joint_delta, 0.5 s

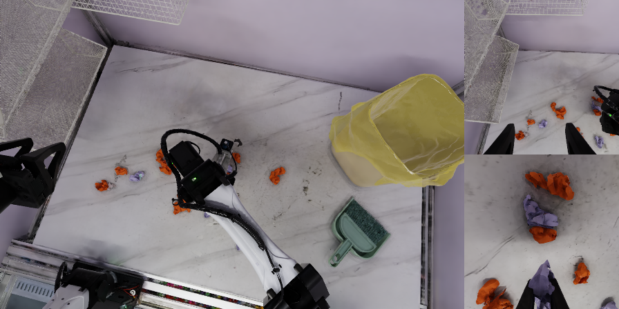R joints 51 140 129 -75 9 58, 328 68 69, 18 -4 -98, -13 -99 2, 14. L joints 2 63 93 -67 -2 0, 279 321 389, 80 5 -59, 6 -100 -1, 46. Camera 234 1 770, 25 6 -97, 22 -98 0

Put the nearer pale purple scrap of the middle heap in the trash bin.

R504486506488502503496 L500500500500500500501
